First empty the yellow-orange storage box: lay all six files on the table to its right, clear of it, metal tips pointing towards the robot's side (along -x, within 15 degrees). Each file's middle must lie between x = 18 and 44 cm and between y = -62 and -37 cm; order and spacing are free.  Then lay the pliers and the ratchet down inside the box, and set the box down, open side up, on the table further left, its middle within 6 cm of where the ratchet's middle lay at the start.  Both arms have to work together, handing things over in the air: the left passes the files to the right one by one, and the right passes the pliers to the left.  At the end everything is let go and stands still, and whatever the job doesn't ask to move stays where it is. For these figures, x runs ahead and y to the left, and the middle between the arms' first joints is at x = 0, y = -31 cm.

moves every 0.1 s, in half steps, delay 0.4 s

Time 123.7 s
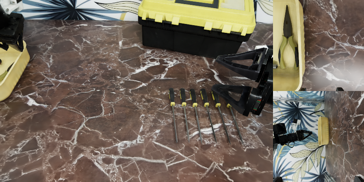C552 R543575319416516552517598498081 L418583354486596524599515497035

hold
hold
hold
hold
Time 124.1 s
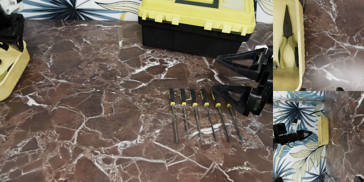C552 R543575319416516552517598498081 L418583354486596524599515497035

hold
hold
hold
hold
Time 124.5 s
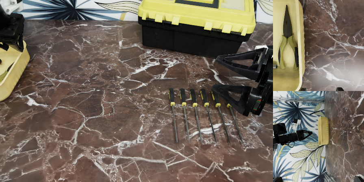C552 R543575319416516552517598498081 L418583354486596524599515497035

hold
hold
hold
hold
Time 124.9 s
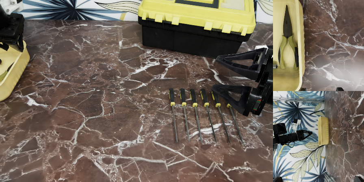C552 R543575319416516552517598498081 L418583354486596524599515497035

done
